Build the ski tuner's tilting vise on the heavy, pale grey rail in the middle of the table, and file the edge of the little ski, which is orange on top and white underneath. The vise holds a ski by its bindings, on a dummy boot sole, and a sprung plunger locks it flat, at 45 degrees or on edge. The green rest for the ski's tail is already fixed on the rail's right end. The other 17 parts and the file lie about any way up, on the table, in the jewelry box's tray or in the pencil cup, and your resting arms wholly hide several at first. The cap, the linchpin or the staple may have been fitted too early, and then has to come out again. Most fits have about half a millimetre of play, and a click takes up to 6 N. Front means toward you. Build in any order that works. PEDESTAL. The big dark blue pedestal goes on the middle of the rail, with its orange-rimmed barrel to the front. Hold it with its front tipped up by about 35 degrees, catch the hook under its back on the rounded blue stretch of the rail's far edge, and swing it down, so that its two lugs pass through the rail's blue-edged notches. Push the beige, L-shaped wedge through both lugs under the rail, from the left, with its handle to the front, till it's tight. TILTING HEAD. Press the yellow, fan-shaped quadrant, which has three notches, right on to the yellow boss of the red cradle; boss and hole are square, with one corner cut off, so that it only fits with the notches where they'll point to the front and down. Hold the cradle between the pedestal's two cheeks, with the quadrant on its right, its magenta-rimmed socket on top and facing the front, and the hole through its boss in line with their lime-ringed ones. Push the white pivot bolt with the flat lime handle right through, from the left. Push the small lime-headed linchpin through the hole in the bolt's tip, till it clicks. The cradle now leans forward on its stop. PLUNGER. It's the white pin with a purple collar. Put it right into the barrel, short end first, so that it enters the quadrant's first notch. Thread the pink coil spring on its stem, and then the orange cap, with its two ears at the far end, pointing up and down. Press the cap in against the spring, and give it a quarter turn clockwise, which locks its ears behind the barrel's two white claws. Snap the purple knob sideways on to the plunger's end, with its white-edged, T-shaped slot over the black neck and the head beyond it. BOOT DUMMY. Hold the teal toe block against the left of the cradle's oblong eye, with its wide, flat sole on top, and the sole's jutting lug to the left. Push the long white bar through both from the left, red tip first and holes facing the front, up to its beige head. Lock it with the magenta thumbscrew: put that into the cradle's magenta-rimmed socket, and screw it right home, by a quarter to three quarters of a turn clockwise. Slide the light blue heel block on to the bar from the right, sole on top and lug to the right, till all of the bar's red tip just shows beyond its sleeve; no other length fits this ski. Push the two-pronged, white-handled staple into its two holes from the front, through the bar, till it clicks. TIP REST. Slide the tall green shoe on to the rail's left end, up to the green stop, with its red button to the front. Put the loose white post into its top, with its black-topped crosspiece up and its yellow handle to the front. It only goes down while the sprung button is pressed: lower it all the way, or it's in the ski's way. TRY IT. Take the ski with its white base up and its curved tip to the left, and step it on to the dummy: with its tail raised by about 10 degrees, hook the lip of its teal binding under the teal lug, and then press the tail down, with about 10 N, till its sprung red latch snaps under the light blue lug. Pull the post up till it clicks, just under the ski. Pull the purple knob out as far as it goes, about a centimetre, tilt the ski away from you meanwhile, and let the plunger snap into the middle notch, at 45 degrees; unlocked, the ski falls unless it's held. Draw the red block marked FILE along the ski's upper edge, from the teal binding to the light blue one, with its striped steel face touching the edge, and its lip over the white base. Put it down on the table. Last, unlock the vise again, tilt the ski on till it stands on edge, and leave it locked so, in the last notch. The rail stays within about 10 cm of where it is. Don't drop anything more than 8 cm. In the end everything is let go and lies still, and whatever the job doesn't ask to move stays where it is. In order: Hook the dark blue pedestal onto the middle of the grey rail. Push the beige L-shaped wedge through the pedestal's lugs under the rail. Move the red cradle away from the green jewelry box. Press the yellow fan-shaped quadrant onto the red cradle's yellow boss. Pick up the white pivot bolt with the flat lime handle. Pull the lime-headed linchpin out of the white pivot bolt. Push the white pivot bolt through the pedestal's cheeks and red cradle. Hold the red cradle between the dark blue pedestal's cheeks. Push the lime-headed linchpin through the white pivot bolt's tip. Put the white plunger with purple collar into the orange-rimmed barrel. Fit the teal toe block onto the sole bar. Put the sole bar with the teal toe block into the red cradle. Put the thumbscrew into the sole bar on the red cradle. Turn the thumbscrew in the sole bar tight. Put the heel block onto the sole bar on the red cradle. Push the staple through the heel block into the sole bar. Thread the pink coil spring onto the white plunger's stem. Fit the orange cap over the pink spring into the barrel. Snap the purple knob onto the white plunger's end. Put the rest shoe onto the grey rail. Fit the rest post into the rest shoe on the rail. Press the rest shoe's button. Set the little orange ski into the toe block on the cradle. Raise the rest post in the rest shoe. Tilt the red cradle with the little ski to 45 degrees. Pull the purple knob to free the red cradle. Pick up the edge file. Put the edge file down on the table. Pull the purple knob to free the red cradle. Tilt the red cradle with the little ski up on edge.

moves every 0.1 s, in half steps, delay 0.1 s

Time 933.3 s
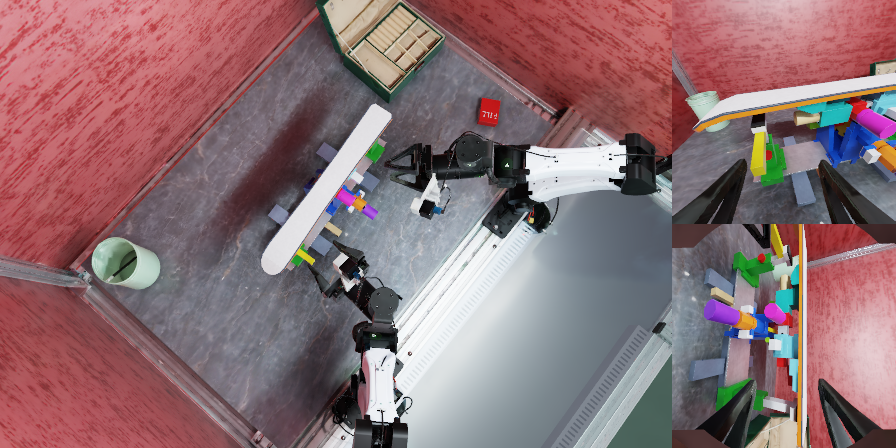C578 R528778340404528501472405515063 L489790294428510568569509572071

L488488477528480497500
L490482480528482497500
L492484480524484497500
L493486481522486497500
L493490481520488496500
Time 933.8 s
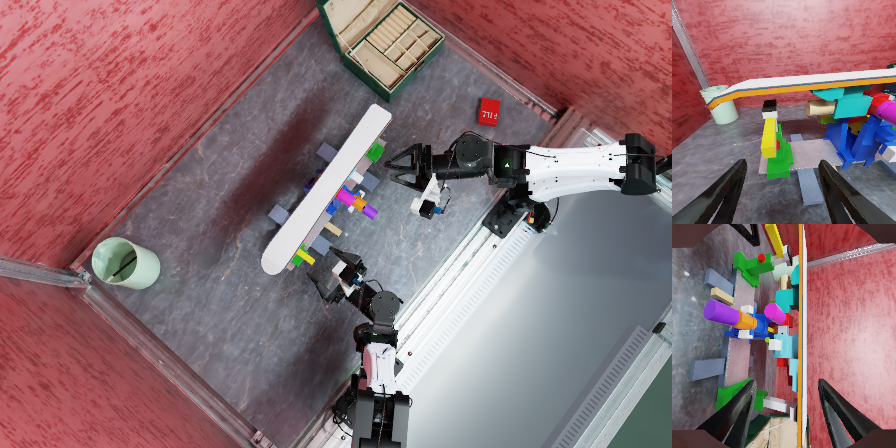C578 R528778340404528501472405515063 L488793291423506564564505577071

L493492483520488498500
L494490486518490497500
L497484489516490497500
L497476491518492497500
L497478491515492499500
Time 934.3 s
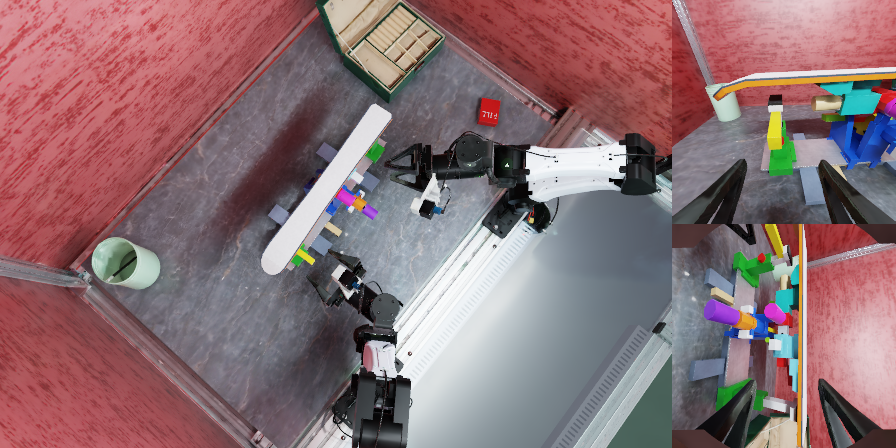C578 R528778340404528501472405515063 L488794290422504562562503578071

L496480492513494498500
L497484491509494497500
L498488493507494498500
L499492496505496497500
hold
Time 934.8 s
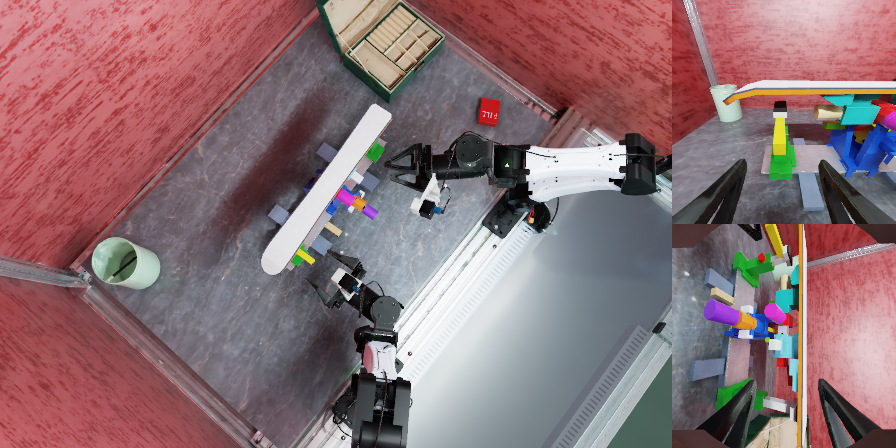C578 R528778340404528501472405515063 L488792289420502560560498580071

hold
hold
hold
L501498503
L501496503
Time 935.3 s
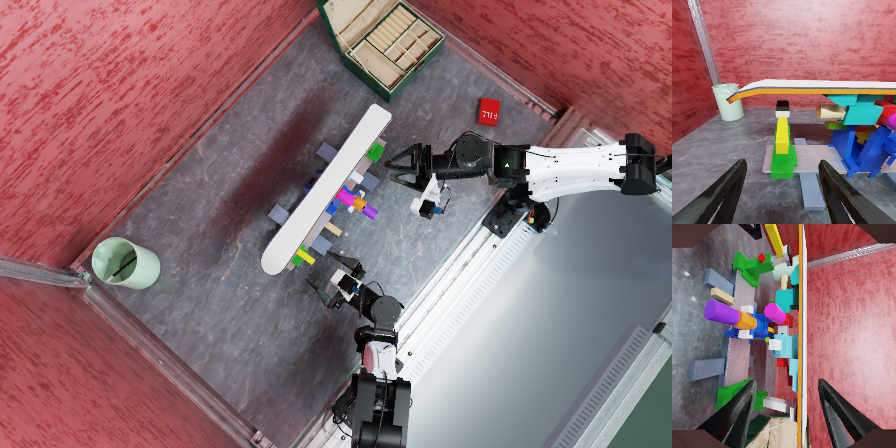C578 R528778340404528501472405515063 L487792289419502559559498581071

L501496503
L501498503
hold
hold
L483498513499500504460
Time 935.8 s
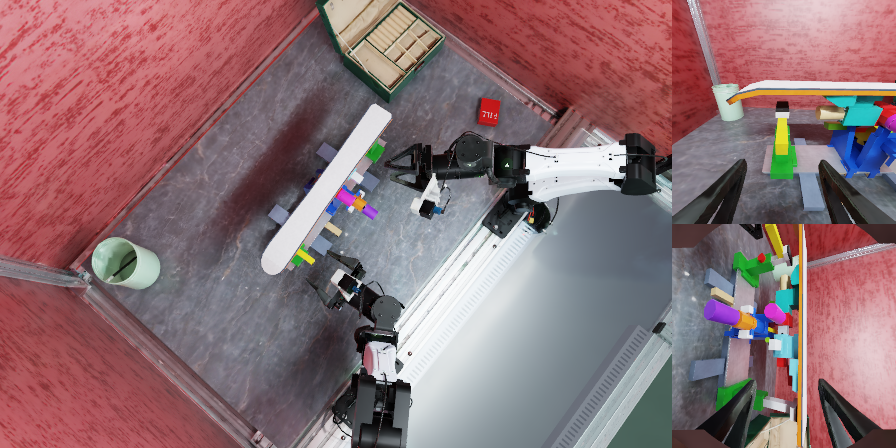C578 R528778340404528501472405515063 L487792289419502559559498581071

L465498522500498506460
L452496531500498506475
L453492535503502505495
L474484529505506504500
L478488529503508503500
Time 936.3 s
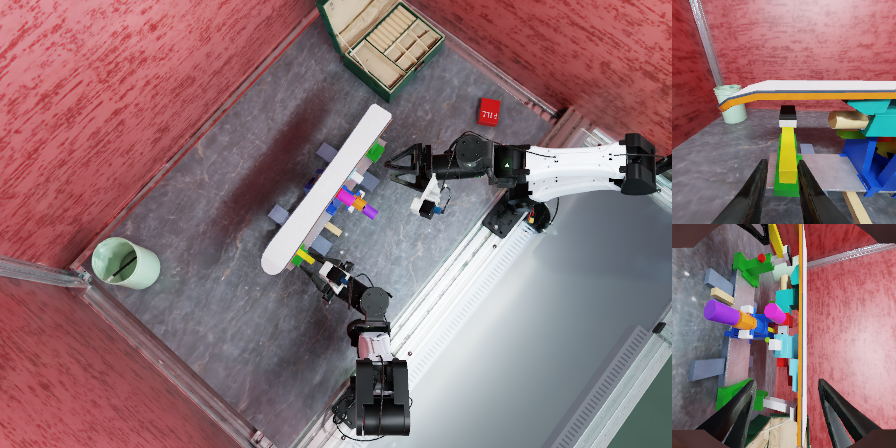C578 R528778340404528501472405515063 L479792293417501556556499583028

L479494527501508503500
L473498525
L481498519
L486498517
L487496515
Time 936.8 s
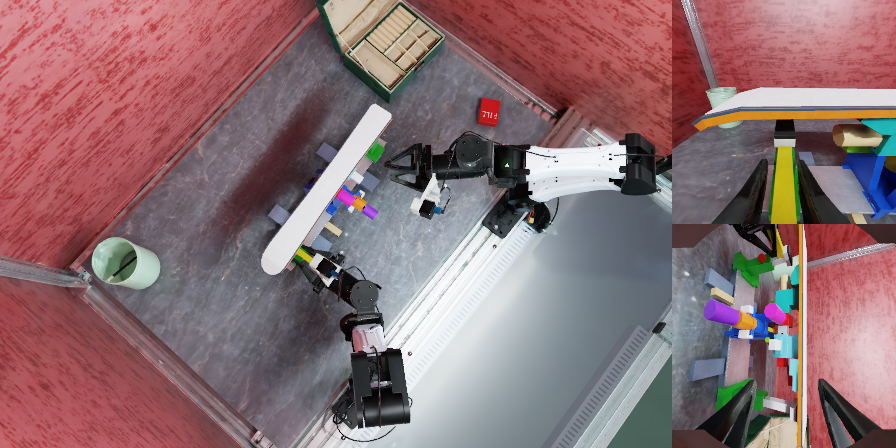C578 R528778340404528501472405515063 L476792297419501558558499582028

L485498514
L485498514
L485498514
L486498512
L489498509
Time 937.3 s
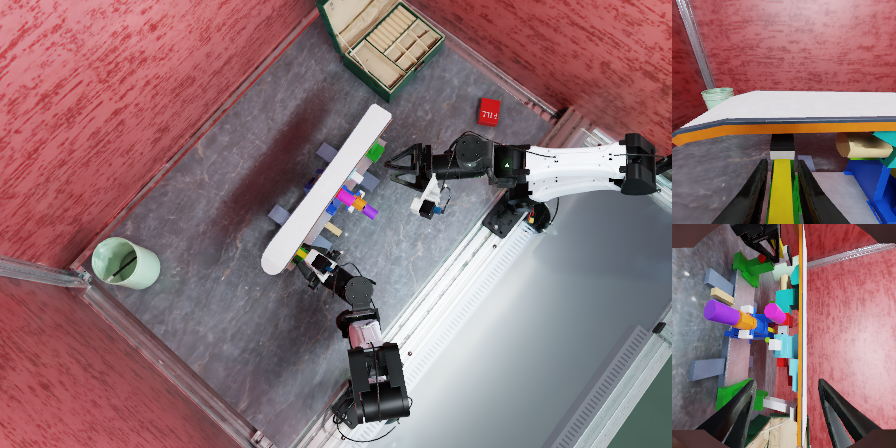C578 R528778340404528501472405515063 L473792299419501558558499581028

L494500504
L497500503
L497498501
L496498501
L496498501
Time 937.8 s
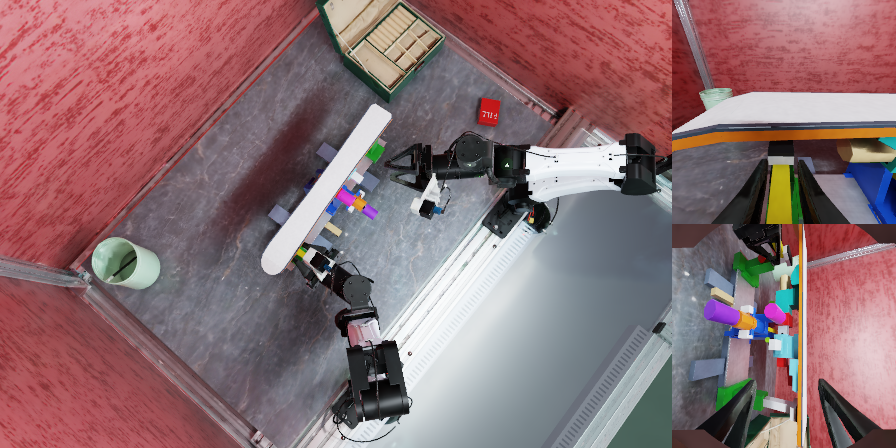C578 R528778340404528501472405515063 L473792300419501559559499581028

hold
hold
hold
hold
hold
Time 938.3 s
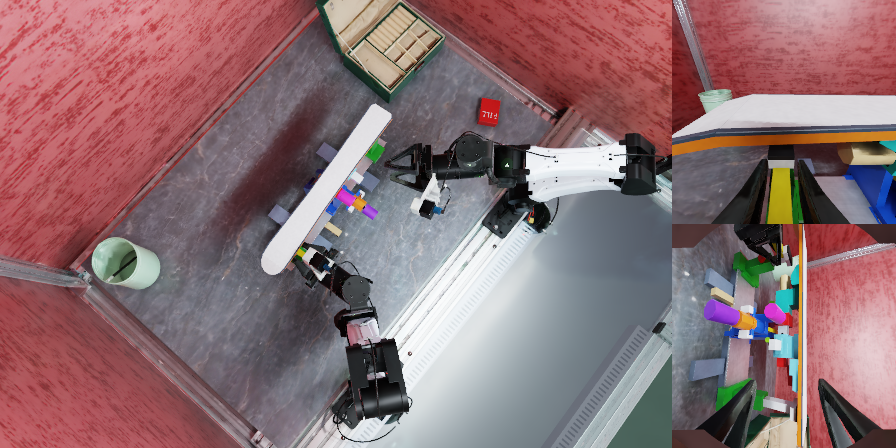C578 R528778340404528501472405515063 L472791300419500559559499581028

hold
hold
L497502501500498500495
L497502503500498500495
L497502503500498500494
L496496501500498500494
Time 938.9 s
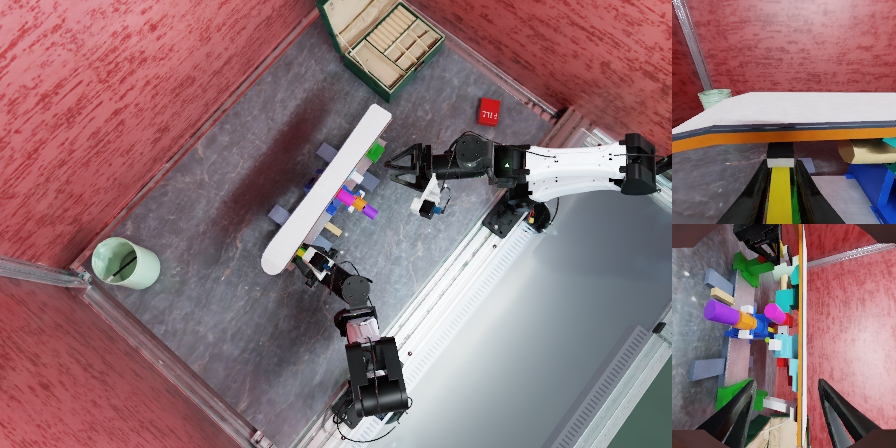C578 R528778340404528501472405515063 L472793300419501559559500581022

L498494499502498501494
L498494499502500501494
L498494499502500501494
L498496499502500501494
L500496500502500501495
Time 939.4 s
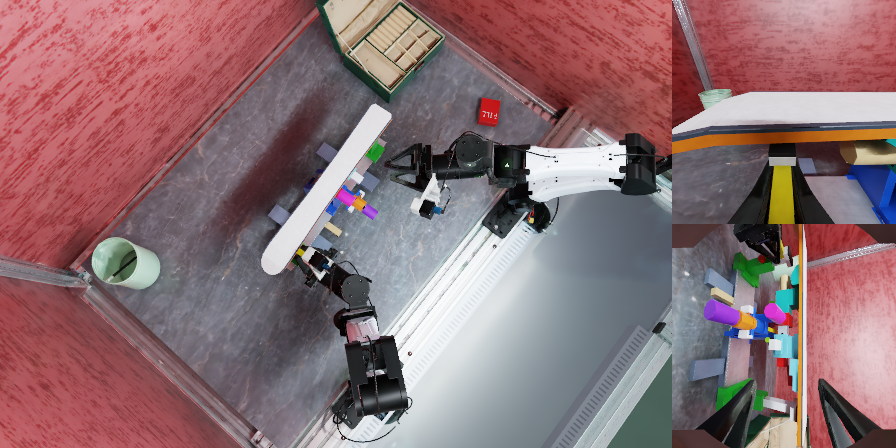C578 R528778340404528501472405515063 L472792300419501559559500581014

L500496500502500501495
L500496500502500501495
L500496500502500501507
L500496500
L500496500
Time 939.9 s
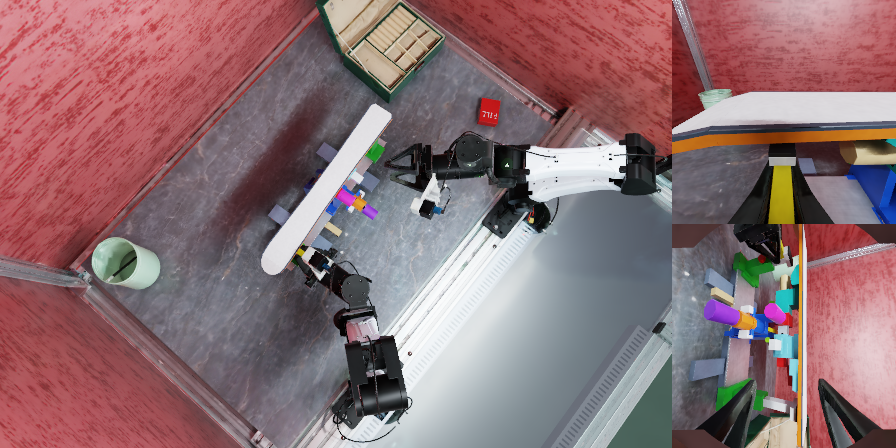C578 R528778340404528501472405515063 L472792300419501559559500581014

L500496500
L500496500
L500496500
hold
hold
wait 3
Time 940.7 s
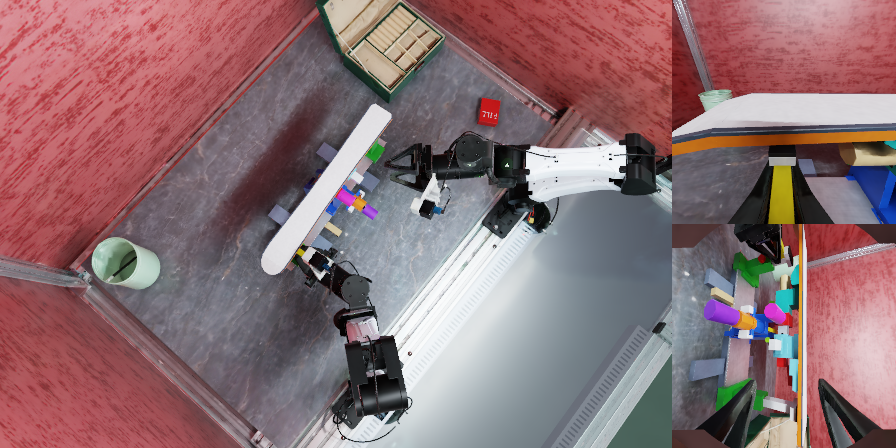C578 R528778340404528501472405515063 L472792300419500559559499581014

hold
L503488503506502500504
L508476507510504501500
L510460509516504503500
L510444509522504503500
L508434509524504504500
L508426509524504504500
L508430509522504503500
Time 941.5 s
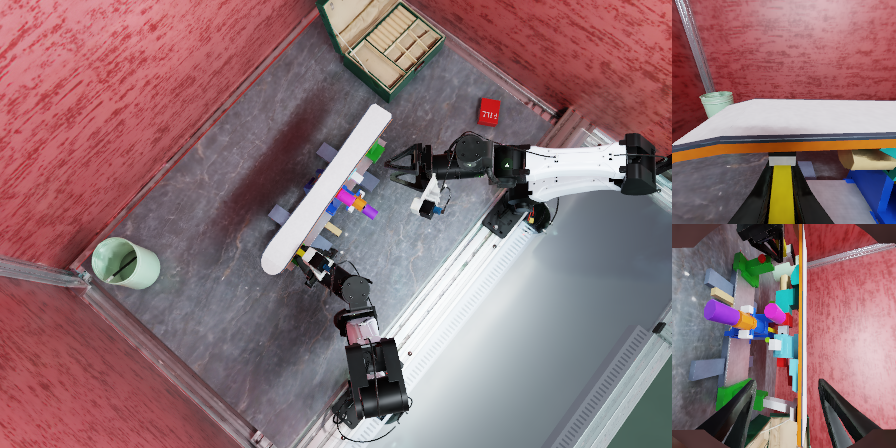C578 R528778340404528501472405515063 L472790300419499559559499581014

L508430509520504502500
L508434509520504502500
L508436509518504502500
L508446509516504501500
L506446508516504501500
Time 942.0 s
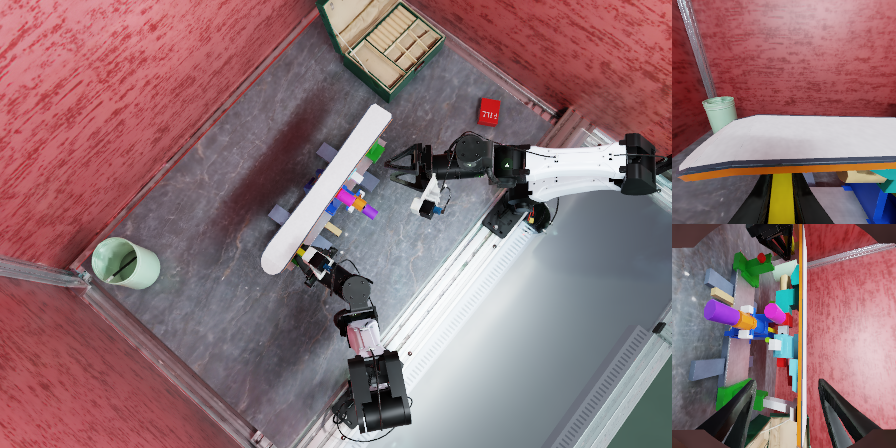C578 R528778340404528501472405515063 L472786300419498559559499581014

L506450508515504500500
L506454506515504500500
L506454506515504500500
L506454506516504501500
L506454506518504502500
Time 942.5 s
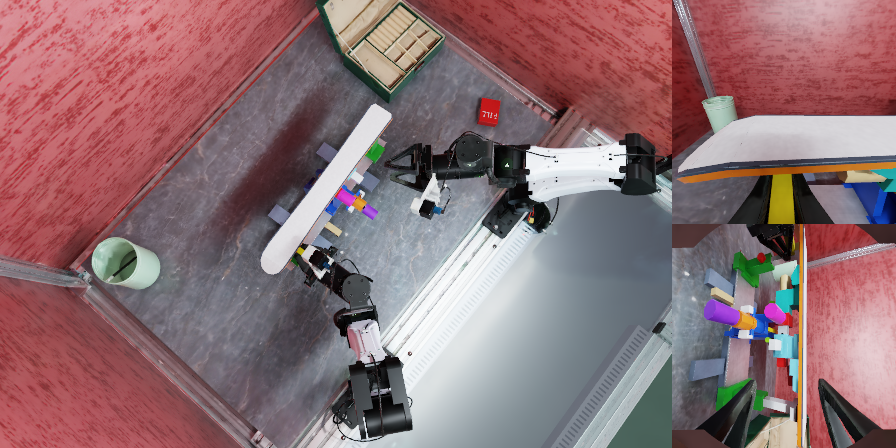C578 R528778340404528501472405515063 L472786300419500559559500581014

L508454507518504502500
L508454507518504502500
L508454507518504502500
L504456506518504502500
L504456506518504502500
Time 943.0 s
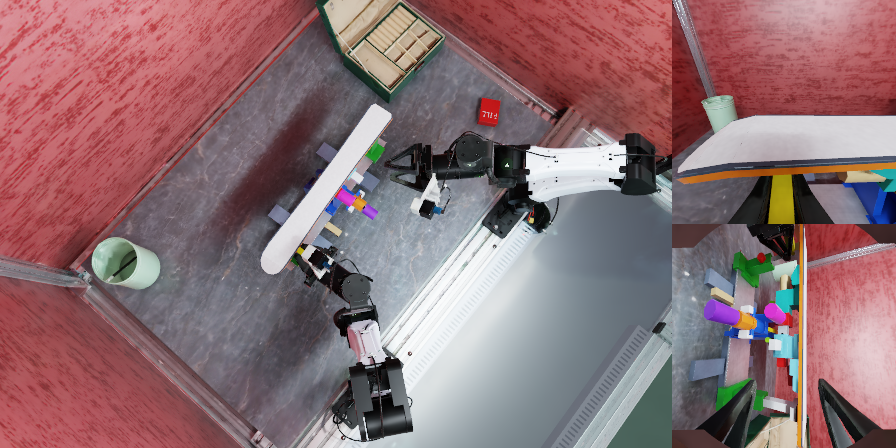C578 R528778340404528501472405515063 L472786300419500559559500581014

L504456506518502502500
L504456506518502502500
L504458506518502504500
L504458506518502504500
L504458506518502504500
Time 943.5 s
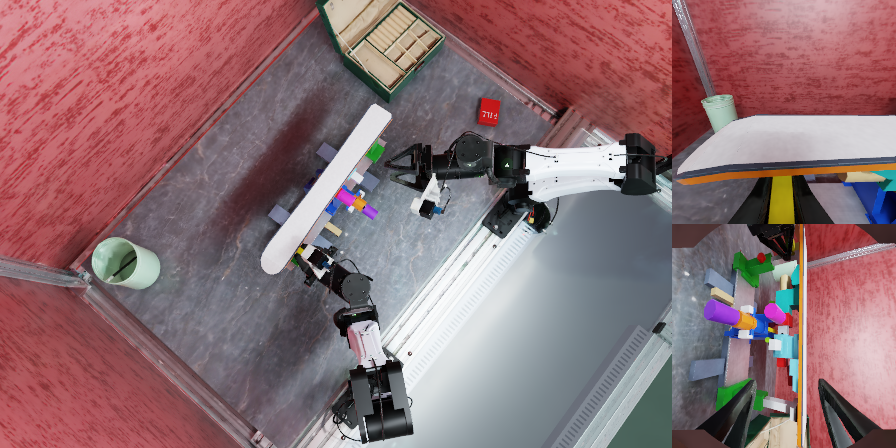C578 R528778340404528501472405515063 L472786300419501559559500581014

L503470503514502502500
L501480503510502501500
L500486500508500502500
L500492500506500502500
L499498497504500501500
L499502497500500500500
L499508497
L497512497498498499500
L497512497
L497512497
L497512497
L497512497
L497512497
L497512497
L497512497
L497512497
L497510497498498499517
L497510497498500499516
L497522495492500499511
L494522492492496499500
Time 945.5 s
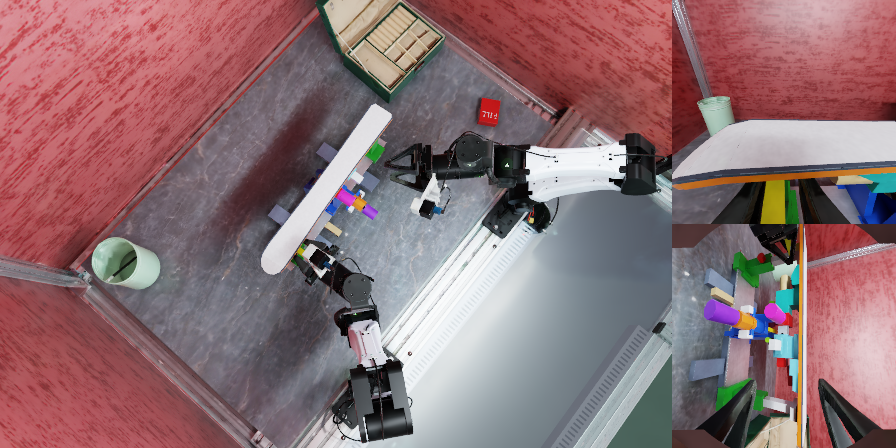C578 R528778340404528501472405515063 L473784301420499560560498580029

L494522492490496499500
L495522490490496499500
L495520490490496499500
L496520492490498499500
L496520492490498499500
L496520492490498499500
L496520492490498499500
L498520493490498499500
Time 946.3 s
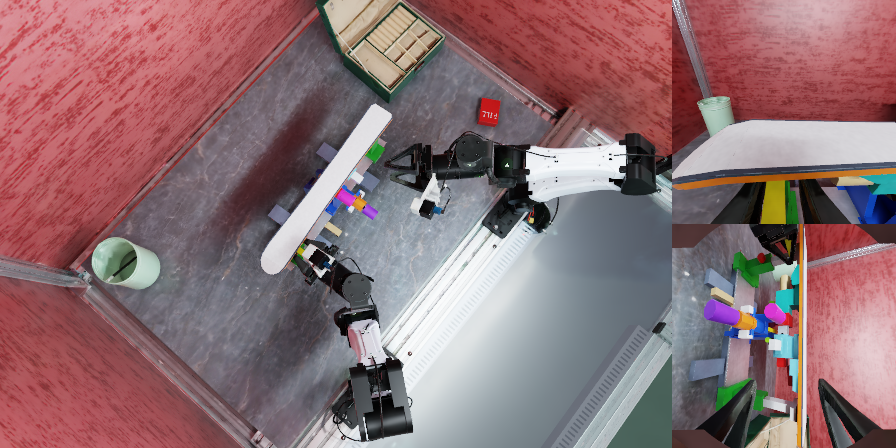C578 R528778340404528501472405515063 L472784301420499560560498580029

L498520493490498499500
L501524496490498499500
L506534502486502498500
L506534502486502498500
L506530502486502498500
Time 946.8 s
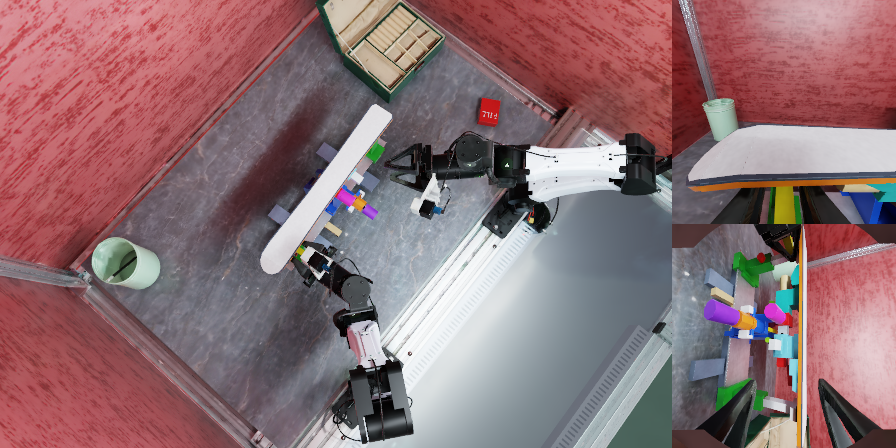C578 R528778340404528501472405515063 L471783300419497559559497581029

L503528503488502498500
L503522503490502499500
L503516503492502498500
L503506503
hold
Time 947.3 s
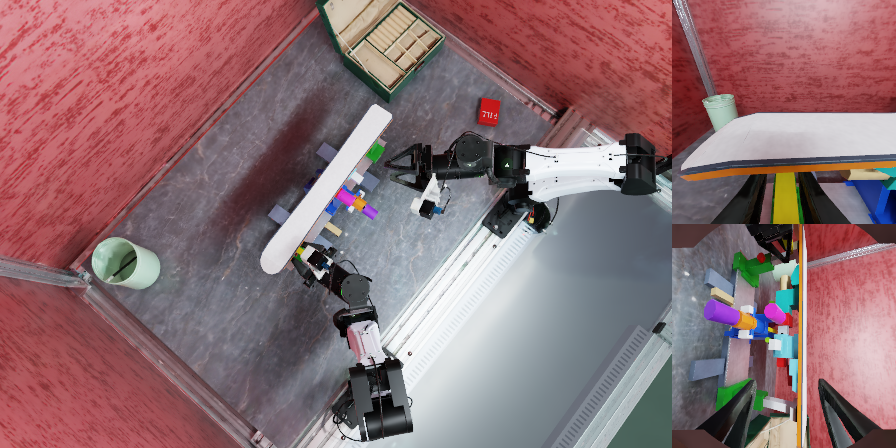C578 R528778340404528501472405515063 L471787300419502559559502581029

L501494503
L501490503
L500490500
L500490500
L500490500
L499492502
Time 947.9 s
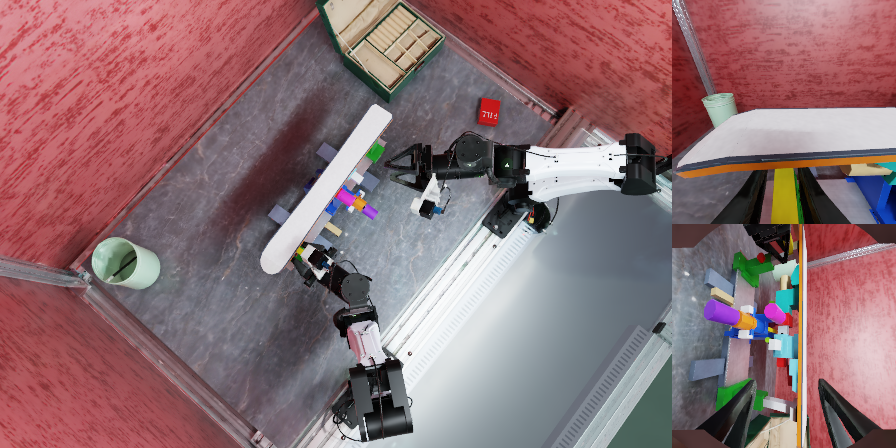C578 R528778340404528501472405515063 L472787300419502559559502581029

L499494502
L499494502
L499496502
R502472501506502508461 L526496485
R504444501512506516461 L550496468
R506426500514506523480 L560500456
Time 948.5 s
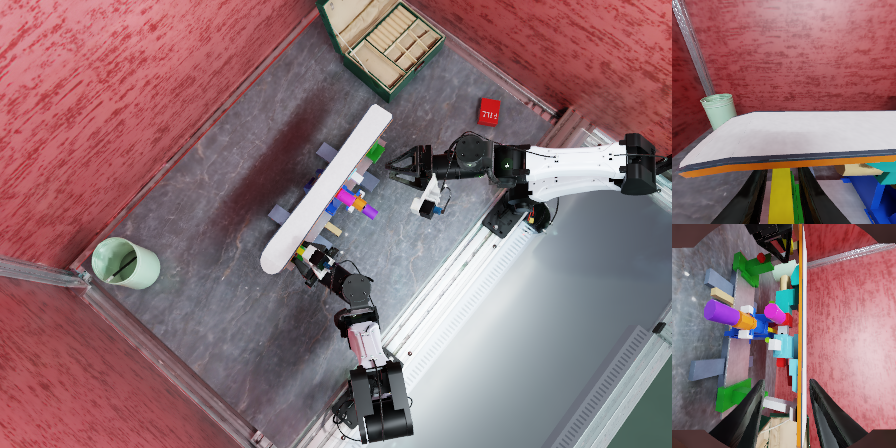C578 R528777339404527501473405514025 L476785300421501562562500579029

R475434492518508529500 L545512452496494499500
R445454487519512533500 L530520453494490500500
R441470487516512528500 L518524464492490499500
R435492492513514525500 L515520467494492500500
R438496497512514529500 L514514471496492499500
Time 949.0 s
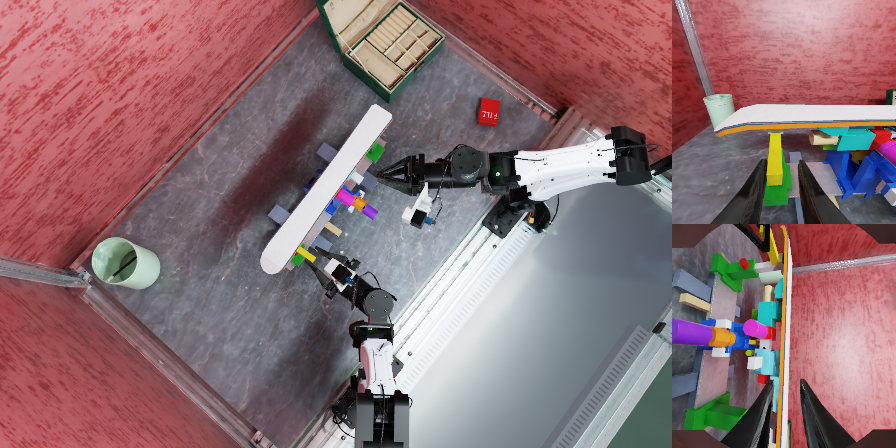C578 R519774335401516504484401505025 L485784294422499562562497578029

R436498490511512531500 L517512472499494497500
R439512489510510526500 L519508473504496495500
R445510487508510526500 L521504473506498494500
R468490496505508525500 L528498479514504488500
R487474502501508521500 L534492486519508485500
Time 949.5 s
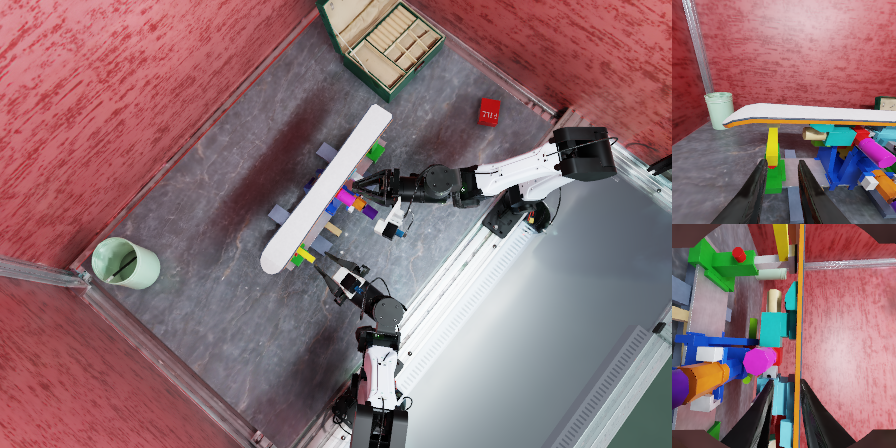C578 R507783330401509507491400500025 L491781291423497564564488576029

R499460508500506519500 L545490498521516481500
R502466507501504515500 L554492509521522481500
R501478504501504509500 L561490513519528479500
R503484505502504507500 L565486519519530479500
R501490504 L570478518522534478500
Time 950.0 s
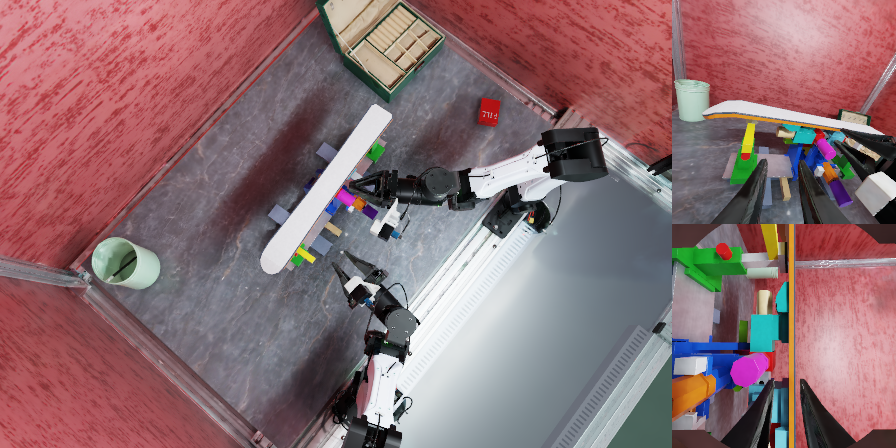C578 R506778331400502509498400500025 L502777292434494575572467561029

R501492503 L575474522523536476500
L578472519521536475500
L581470516519538475500
L581470509517538474500
L580472507517538474500
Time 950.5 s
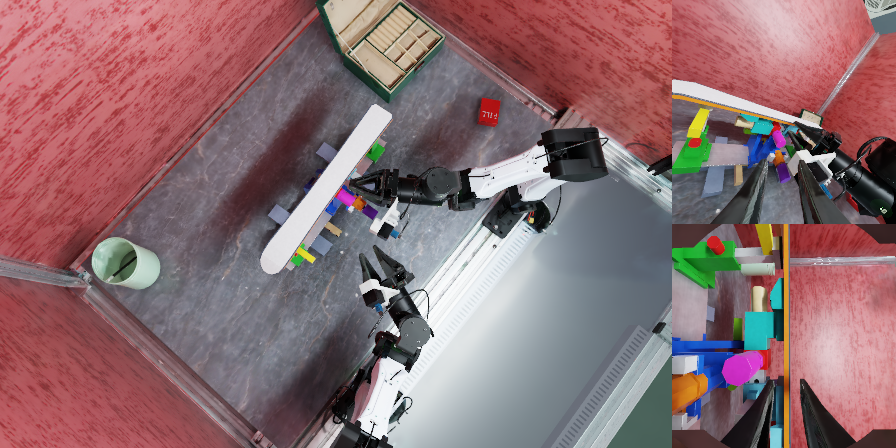C578 R506777332401500510500400499025 L518770294453490588577446535029

L582476506513538473500
L585478504511540474500
L586494513501534477500
L587510524492528480500
L579524530485522487500
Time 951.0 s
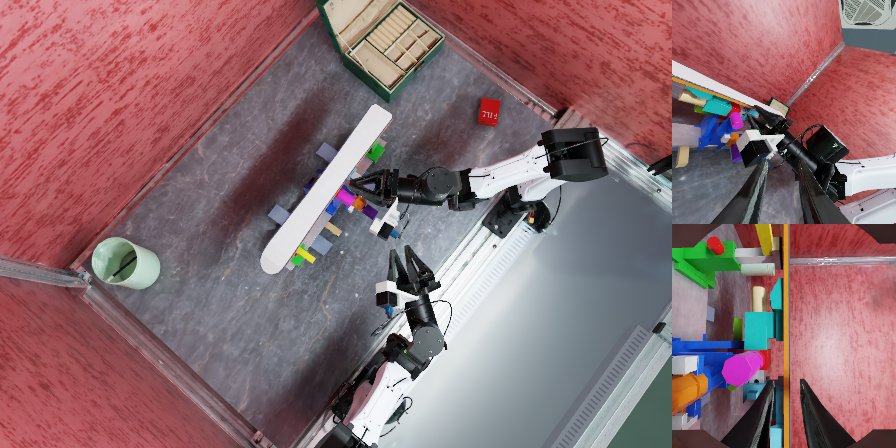C578 R506777332401500510500400499025 L533764295473488596570430511029

L552552542478504489500
L524576550474490489500
L506572548478482491500
L486574544481472488500
L468574542486462485500
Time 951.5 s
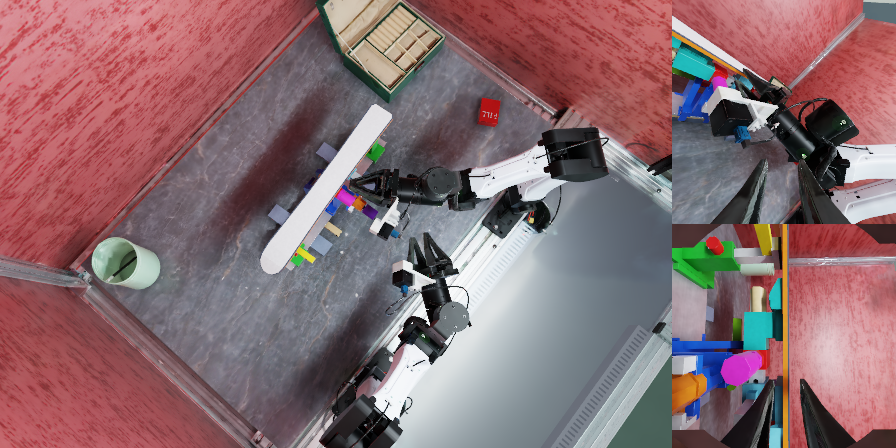C578 R506777332401500510500400499025 L542775304473503596566428521029

L467560531489464488500
L461564529494462487500
L454564525496458486500
L457558524497462489500
L455552517502464488500
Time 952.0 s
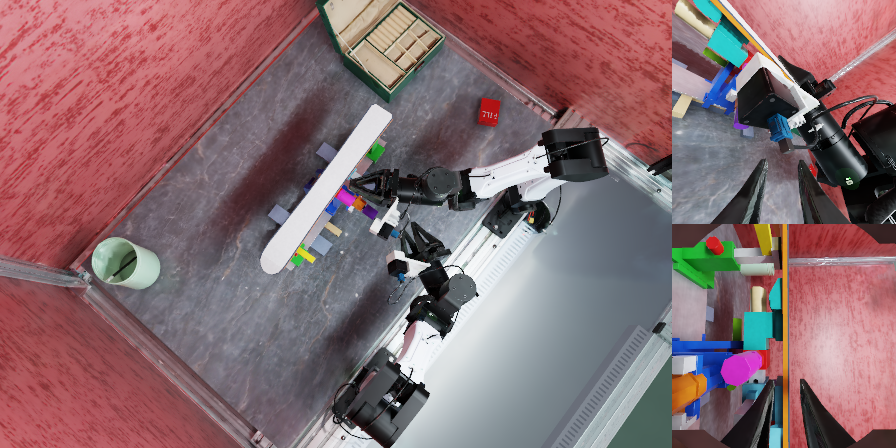C578 R506777332401500510500400499025 L537788311454512588553424538029

L454544512504468487500
L454540512506468487500
L463534511506474489500
L467526506507478490500
L469522505507480492500
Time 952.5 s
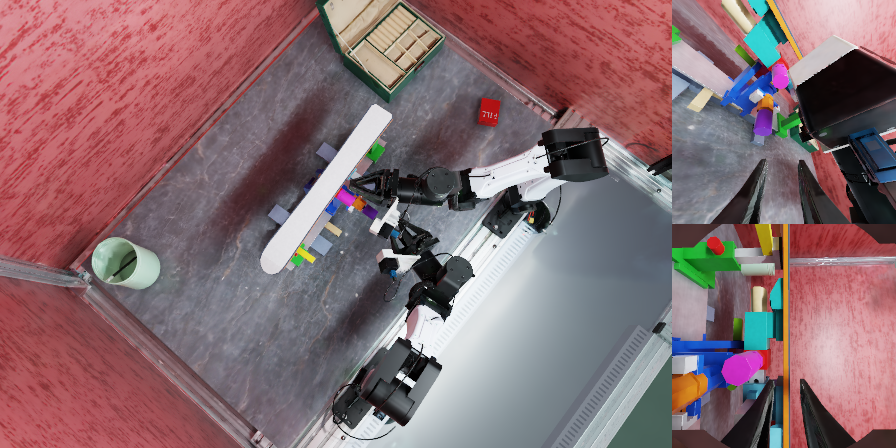C578 R506777332401500510500400499025 L531794314444514581540418541029

L469518505507482492500
L471516505506484494500
L473514504506484494500
L475516505506484496500
L475516505506486496500
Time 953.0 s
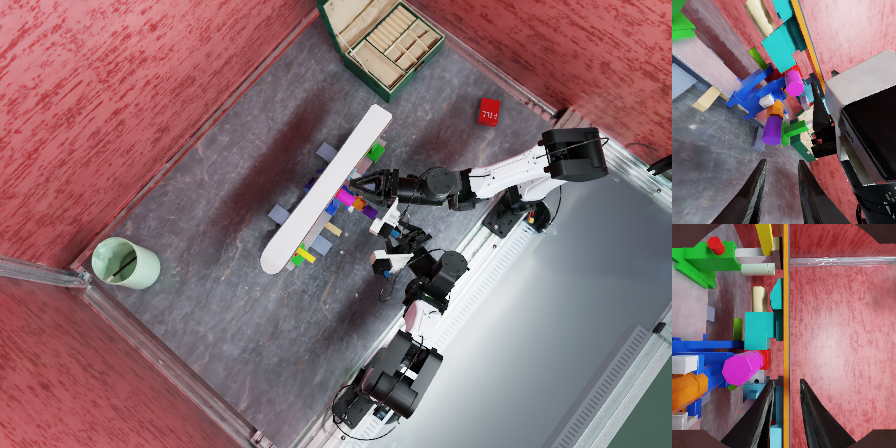C578 R506777332401500510500400499025 L527796315439514578531414540029

L479514501503488499500
L484510499502490501500
L488510498499492502500
L488510498499492504500
L489512496496492505500
